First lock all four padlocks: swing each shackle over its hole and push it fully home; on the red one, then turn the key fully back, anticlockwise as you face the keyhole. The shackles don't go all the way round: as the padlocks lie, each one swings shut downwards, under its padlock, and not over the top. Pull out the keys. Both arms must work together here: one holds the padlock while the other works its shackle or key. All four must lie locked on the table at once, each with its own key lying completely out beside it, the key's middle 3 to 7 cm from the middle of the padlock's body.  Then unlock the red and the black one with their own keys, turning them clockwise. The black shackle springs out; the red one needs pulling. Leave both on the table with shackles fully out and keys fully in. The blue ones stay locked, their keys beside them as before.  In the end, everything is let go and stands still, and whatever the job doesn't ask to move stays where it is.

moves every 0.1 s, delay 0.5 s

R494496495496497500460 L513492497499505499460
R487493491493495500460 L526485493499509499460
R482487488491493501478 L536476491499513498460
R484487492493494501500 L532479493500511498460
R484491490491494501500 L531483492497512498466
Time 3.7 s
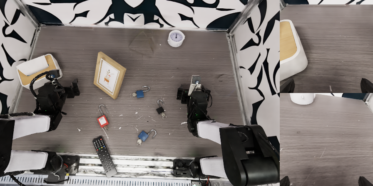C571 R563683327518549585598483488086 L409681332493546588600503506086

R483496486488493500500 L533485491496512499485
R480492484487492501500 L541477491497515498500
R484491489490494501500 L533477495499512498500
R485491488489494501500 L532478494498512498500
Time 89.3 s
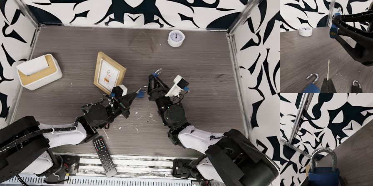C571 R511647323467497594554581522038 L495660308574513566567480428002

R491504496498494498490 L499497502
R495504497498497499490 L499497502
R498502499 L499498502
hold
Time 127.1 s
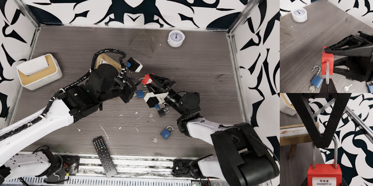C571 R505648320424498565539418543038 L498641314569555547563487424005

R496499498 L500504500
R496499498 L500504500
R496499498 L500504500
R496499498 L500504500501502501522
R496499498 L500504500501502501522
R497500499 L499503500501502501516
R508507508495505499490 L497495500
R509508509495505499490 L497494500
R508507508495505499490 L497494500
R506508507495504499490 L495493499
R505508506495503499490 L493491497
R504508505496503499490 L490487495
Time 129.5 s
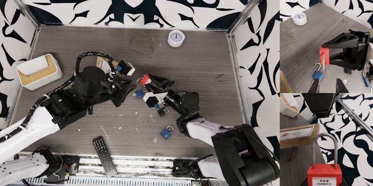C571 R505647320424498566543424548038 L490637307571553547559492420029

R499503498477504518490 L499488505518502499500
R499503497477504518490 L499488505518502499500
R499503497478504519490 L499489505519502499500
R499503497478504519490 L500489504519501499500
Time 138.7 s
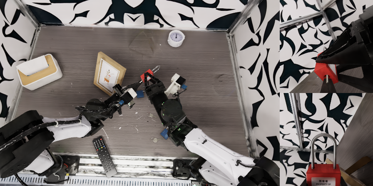C571 R504640320460509591519598498038 L499641314576486563564534431002

L499498500485504486499
L499498500486503487499
L499498500488503489499
L499498500490502490499
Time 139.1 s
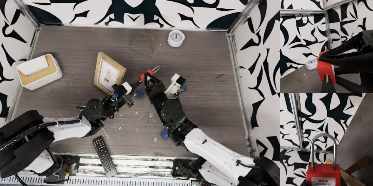C571 R504640320460509591519598498038 L499641314576486563564505424002

L498498499493501493499
L496499498495500495499
L495499496497499497499
L493500495499498499499
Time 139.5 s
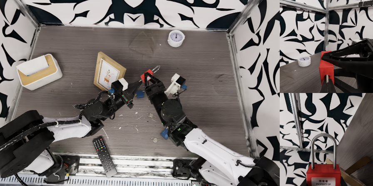C571 R504640320460509591519598498038 L499641314576486563562488422002

L491500493500497499499
L489500491500496500499
L488499490500495500499
R502498501 L487498489500495501499
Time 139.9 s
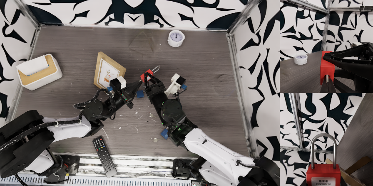C571 R504640320460509591519598498038 L499641314576486563561483423002

R502497502 L487498488500495501499
R505497503 L487499488500495501499
R507498504501504501490 L488499488500496501499
R509497506501505501490 L488499488500496501499
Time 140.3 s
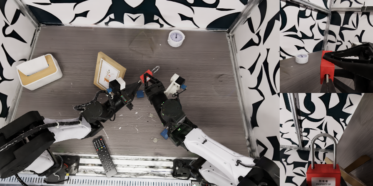C571 R503641319458511590520598498038 L498642313574486566563482425002

R510497507501506501490 L487499487500497500499
R511497507501507501490 L487499487500496500499
R511497507501506501490 L488499488500497500499
R501497501 L490497493500497499499
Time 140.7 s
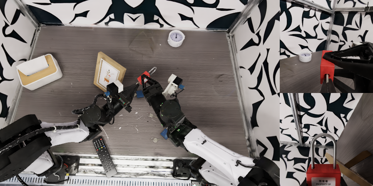C571 R501641318454511588520598498038 L496642311571487569567482428002

R486500493500493500490 L492495496
R483502491499491500490 L493494496
R484503492499491499490 L494494495
R487503494499493499490 L495493495
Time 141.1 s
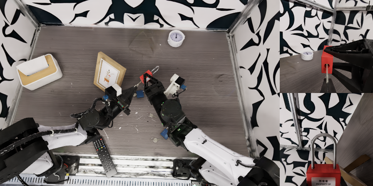C571 R508640322466509594519598497038 L494643308569488571569482430002

R491503496499494499490 L496493496
R494503497499496499490 L498494497
R497502498 L499499498
R499502500
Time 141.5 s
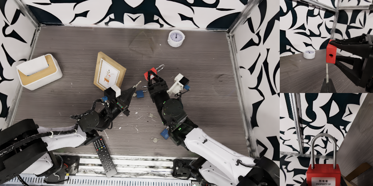C571 R507639321465508593519598498038 L493644308568489572570482431002

R500502500
R501502500
R501502500
hold
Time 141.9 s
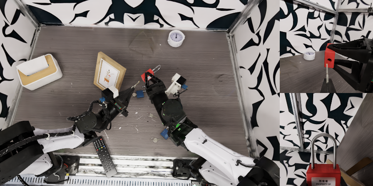C571 R504639320460508591518598499038 L492642307568487572570482431002

hold
hold
hold
hold
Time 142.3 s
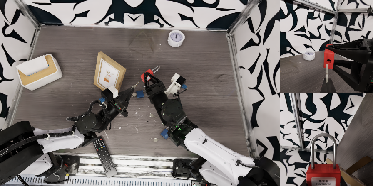C571 R504640320460509591519598498038 L492642307568487572570482431002

hold
L495503495499500502499
L489506489498499504499
R501500499499500499490 L488509486493498507499
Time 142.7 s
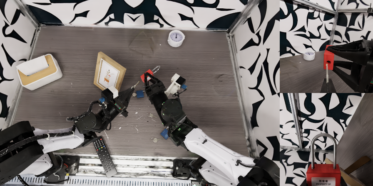C571 R504640320460510591519598498038 L491642307568487572570482431002

R501501498497500499490 L490512486489497509499
R503504495492500496490 L493519490484495514499
R504507493488500494490 L495532492479494518499
R506510490483500491490 L495541493476492521499
R507516488479501489490 L496542494476491522499
R509524485475501487490 L495539494478490523499
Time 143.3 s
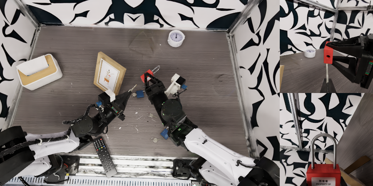C571 R505641320460511591520598497038 L488641302568490572570483431002

R510531483473501486490 L492537494480490523499
R512534482471502485490 L490536493482489524499
R513533481471502484490 L488534492484489524499
R513531480472503484490 L487531491487488524499
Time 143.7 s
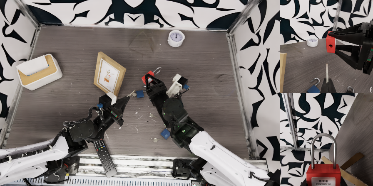C571 R506639317461525589527595485038 L488647298564515575576484437002

R514531479472503484490 L486531492489488525499
R515536478471504483490 L485533492491488527499
R516536477471504482490 L483533492492488527499
R517534476472505482490 L482530492495488527499
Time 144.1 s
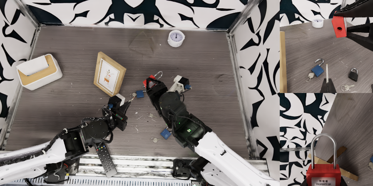C571 R508643313465546582536587466038 L488653295556535575582491443002

R517532476473505482490 L481527492497488527499
R518530476473506482490 L481525492500489527499
R519530475473506481490 L480524492503489527499
R520528474473507480490 L480524494505490526499
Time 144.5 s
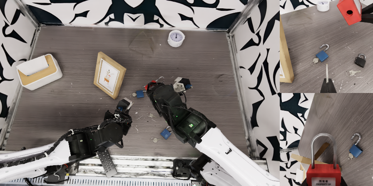C571 R510648308475570567547570445038 L488661291540553575586507449002

R521528472474507480490 L480523495506491524499
R523527472474507479490 L481524499506492520499
R524526471474507478490 L483525501505493515499
R521520476480506482490 L485517503505494511499
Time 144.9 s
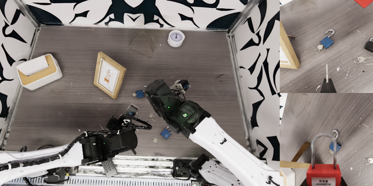C571 R512652304486583553553552433038 L487667287526560576585524453002

R521518475481506483490 L487516503504495507499
R522516475482506483490 L488516503504496505499
R521516477482506483490 L488518503503496505499
R518514480485505486490 L488520503503496506499
